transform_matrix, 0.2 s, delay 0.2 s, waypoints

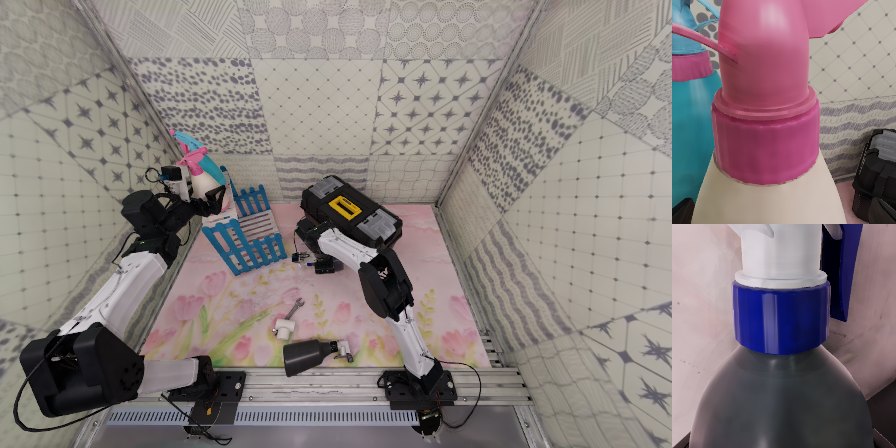R 387 -29 49, 26 -10 -96, 97 5 26, 77. L 461 321 361, 96 -27 -3, -27 -96 0, 93. Camera -47 -60 802, 64 -1 -77, 0 -100 0
right matrix: -0.020 0.966 0.259 0.387 0.993 0.049 -0.105 -0.029 -0.114 0.255 -0.960 0.049; gripper: 0.077
left matrix: 0.030 -0.274 0.961 0.461 -0.012 -0.962 -0.274 0.321 0.999 -0.003 -0.032 0.361; gripper: 0.093

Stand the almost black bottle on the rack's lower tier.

right matrix: 0.402 0.887 0.226 0.365 0.876 -0.445 0.188 -0.013 0.267 0.123 -0.956 0.107; gripper: 0.035
left matrix: 0.020 -0.277 0.961 0.394 -0.015 -0.961 -0.276 0.329 1.000 -0.009 -0.023 0.371; gripper: 0.094
